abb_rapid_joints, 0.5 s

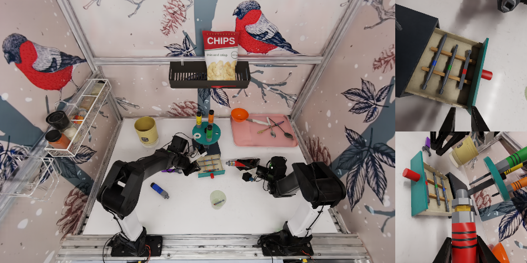R joints 4 103 22 63 -52 -71, 338 -149 88, 53 82 -20, 54 -14 83, 26. L joints -26 99 60 -20 30 29, 324 58 76, 17 -63 -76, -90 -41 13, 16. Camera -131 57 885, 65 0 -76, 0 -100 0
T_ROB_R: MoveAbsJ [4.2,102.6,22.2,63.3,-51.6,-71.4], vmax, fine, tool0;
T_ROB_R: g_MoveTo 26.2;
T_ROB_L: MoveAbsJ [-25.6,98.9,59.6,-20.5,30.2,29.2], vmax, fine, tool0;
T_ROB_L: g_MoveTo 15.9;

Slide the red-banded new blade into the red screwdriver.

T_ROB_R: MoveAbsJ [4.1,102.6,22.2,63.2,-51.5,-71.4], vmax, fine, tool0;
T_ROB_R: g_MoveTo 0.0;
T_ROB_L: MoveAbsJ [-27.1,105.2,63.8,-18.0,34.7,42.1], vmax, fine, tool0;
T_ROB_L: g_MoveTo 15.7;
